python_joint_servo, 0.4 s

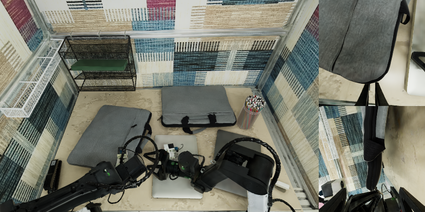R joints 57 110 33 68 -14 99, 218 104 102, 32 94 -15, -25 -7 -97, 78. L joints -55 56 40 -60 -22 -56, 155 191 102, 43 4 -90, 6 -100 -1, 10. Camera -124 40 876, 64 1 -77, -1 -100 -3
right.servo_j([0.995, 1.912, 0.583, 1.182, -0.252, 1.728])
right.gripper.move(0.078)
left.servo_j([-0.962, 0.978, 0.704, -1.054, -0.384, -0.970])
left.gripper.move(0.010)

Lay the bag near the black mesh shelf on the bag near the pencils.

right.servo_j([1.001, 1.934, 0.603, 1.217, -0.249, 1.766])
left.servo_j([-0.966, 0.964, 0.723, -1.053, -0.422, -0.973])
left.gripper.move(0.000)
